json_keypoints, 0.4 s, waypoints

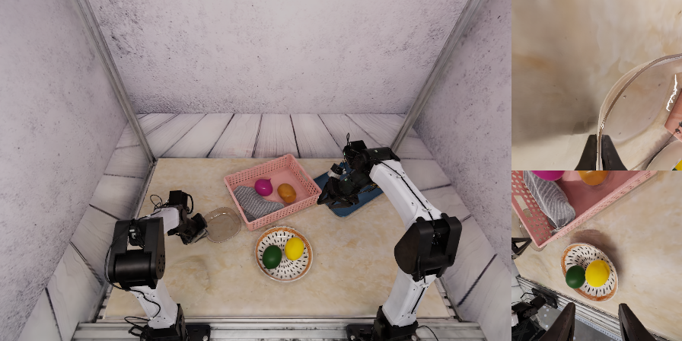R 354 -167 204, 2 47 -88, -7 -88 -47, 40. L 339 261 24, 24 -40 -89, 48 -75 46, 2. Camera -130 72 907, 67 0 -74, 0 -100 0
{"right": {"points": [352.3, -223.3, 310.4, 356.4, -140.3, 218.7, 352.2, -193.4, 190.3]}, "left": {"points": [310.1, 308.8, 130.0, 343.9, 252.4, 28.9, 333.2, 269.1, 18.5]}}

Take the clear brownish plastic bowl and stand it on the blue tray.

{"right": {"points": [352.3, -223.3, 310.4, 356.4, -140.2, 218.8, 352.2, -193.3, 190.4]}, "left": {"points": [265.3, 314.7, 236.3, 296.7, 258.0, 134.9, 287.8, 273.2, 125.5]}}
